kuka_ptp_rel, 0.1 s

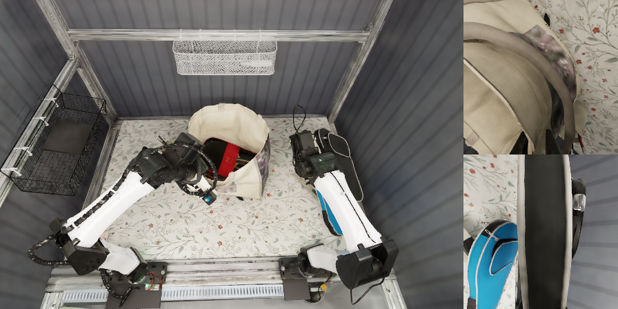R joints 14 70 72 -62 52 -16, 288 -368 283, 48 -69 -54, 1 -61 79, 11. L joints -47 83 94 -69 -6 101, 247 65 284, 43 -32 -84, -44 74 -51, 14. Camera -161 -16 970, 57 -3 -82, -3 -100 1

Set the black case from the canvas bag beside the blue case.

R: PTP_REL {A1 -1.42, A2 -1.76, A3 -3.57, A4 2.38, A5 0.37, A6 -0.01}
R: GRIP(0.0)
L: GRIP(0.0)
